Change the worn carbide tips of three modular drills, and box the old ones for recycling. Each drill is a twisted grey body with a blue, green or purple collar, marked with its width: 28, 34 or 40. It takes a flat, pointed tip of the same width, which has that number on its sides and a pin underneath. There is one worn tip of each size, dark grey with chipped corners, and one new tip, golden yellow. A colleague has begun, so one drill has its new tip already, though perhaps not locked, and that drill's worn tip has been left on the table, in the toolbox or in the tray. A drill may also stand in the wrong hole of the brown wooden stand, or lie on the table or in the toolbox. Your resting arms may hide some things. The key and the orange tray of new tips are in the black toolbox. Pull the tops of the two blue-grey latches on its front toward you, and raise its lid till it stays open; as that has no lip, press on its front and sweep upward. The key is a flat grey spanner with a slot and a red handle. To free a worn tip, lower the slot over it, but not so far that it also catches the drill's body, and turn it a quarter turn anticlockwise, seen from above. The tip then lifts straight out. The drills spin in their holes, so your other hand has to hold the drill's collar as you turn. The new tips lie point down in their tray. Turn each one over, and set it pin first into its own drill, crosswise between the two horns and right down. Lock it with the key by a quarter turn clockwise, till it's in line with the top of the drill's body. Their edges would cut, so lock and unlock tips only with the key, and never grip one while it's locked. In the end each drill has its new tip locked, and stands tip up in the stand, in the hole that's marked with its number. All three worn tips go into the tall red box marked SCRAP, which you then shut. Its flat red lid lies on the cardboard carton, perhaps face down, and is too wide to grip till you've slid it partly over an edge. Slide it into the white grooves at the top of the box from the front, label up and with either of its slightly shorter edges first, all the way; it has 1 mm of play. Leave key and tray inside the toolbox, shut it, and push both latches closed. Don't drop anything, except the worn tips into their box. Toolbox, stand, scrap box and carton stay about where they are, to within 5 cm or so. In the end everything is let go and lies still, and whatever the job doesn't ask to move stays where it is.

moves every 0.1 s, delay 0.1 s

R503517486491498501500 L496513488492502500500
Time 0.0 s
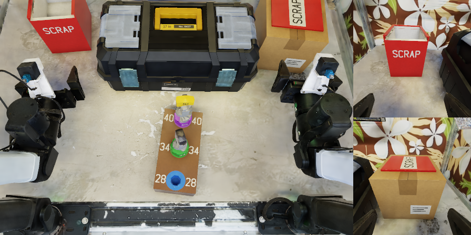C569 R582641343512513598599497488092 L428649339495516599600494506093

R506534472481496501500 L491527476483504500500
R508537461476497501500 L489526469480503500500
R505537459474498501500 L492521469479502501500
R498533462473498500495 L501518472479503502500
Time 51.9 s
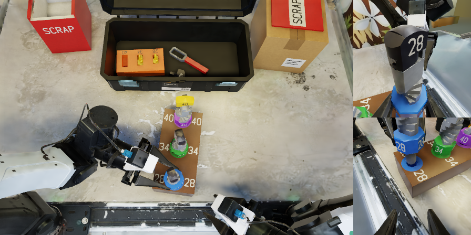C569 R522658260431554549557499582038 L501648272590515459458504409042

L501501503
L501502503
L501502502
L501502502
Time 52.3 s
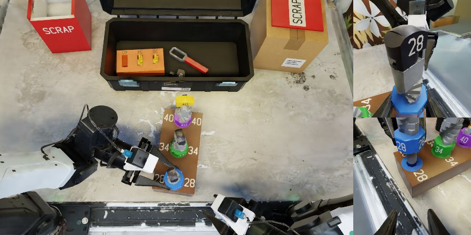C569 R522658260431554549557499582038 L501648272590515460459505409042

L501501502
L500501501
hold
hold
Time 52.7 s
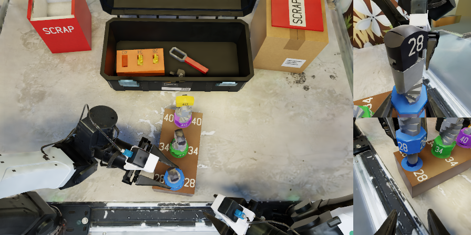C569 R522658260431554549557499582038 L502649273591515461459505409042

L500502500499501501490
L500503500
L500503499498501502490
L500503499
L500503499
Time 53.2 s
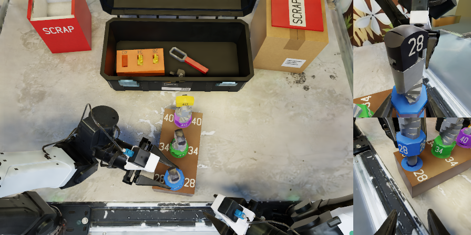C569 R522658260431554549557499582038 L501650273590516460459503409042

L500504500499500501490
L500505500498500502490
L500504500
L500503500
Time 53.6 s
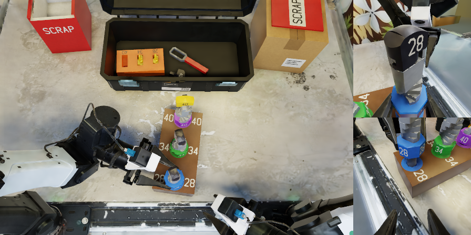C569 R522658260431554549557499582038 L501651273590517460459501409042

L500503500
hold
hold
hold
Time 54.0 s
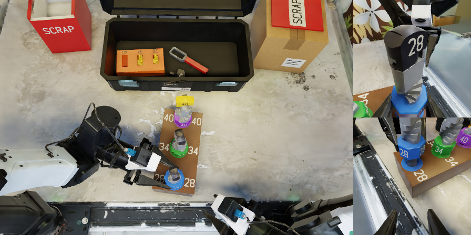C569 R522658260431554549557499582038 L501651273590517460459500409042

hold
L500504500
L501507500500501500490
L501509500
L500509499
L499509499501501499490
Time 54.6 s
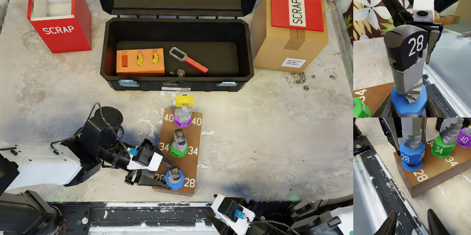C569 R522658260431554549557499582038 L502654273590518460459497409042

L499510498501501499490
L498507497
L498504497
L498504498
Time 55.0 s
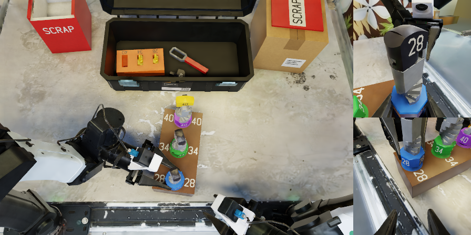C569 R522658260431554549557499582038 L502656273589517459458499409042

L498504499
L498504499
L498504499
L499504498
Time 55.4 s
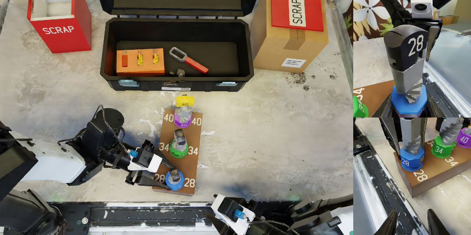C569 R522658260431554549557499582038 L502656273590517459458500409042

L499503499
L499503499
L499503500
L499503499
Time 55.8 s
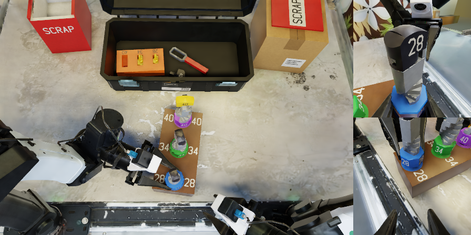C569 R522658260431554549557499582038 L502657273590517459458501409042

L499503499
L499503499
L499503500
L499503499
L499502499
L499502499
L499502499
R506498508502496488500 L499502499498499502517
R511496516505491476500 L499502499498499501517
R509484527503490473500 L499501499498499501513
R505474530501489475500 L501502502
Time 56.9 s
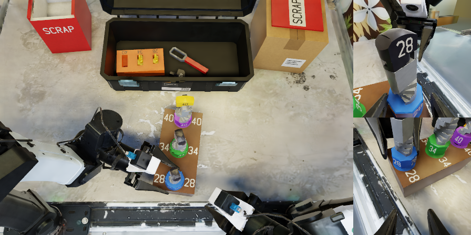C569 R524657265438560551558491581038 L501657272590516459458501409056

R503470535499489478500 L501502502
R501470537497488480500 L501503502
R501472542496489481500 L502498503499499500500
R499472547494489483500 L504494504499498498500
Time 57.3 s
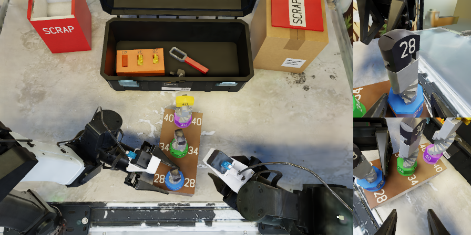C569 R525645282452570553559482578038 L501656272590516459458500409057

R498474551493490485500 L504494503499498498500
R497476555492492486500 L503495502499498498500
R495482558491492488500 L502496501
R494487561489494490500 L502496500
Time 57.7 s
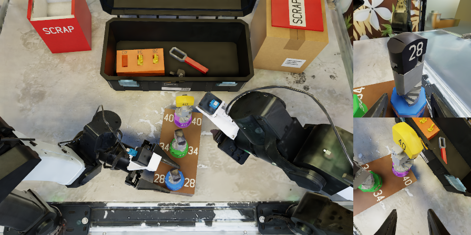C569 R526637304467581549558477578038 L502656273590515460460496408057

R492495562489494493500 L502497500
R490501563489495496500 L501497500502501498500
R488513561488495498500 L501497500502501498500
R486520560488496500500 L501497499502501498500
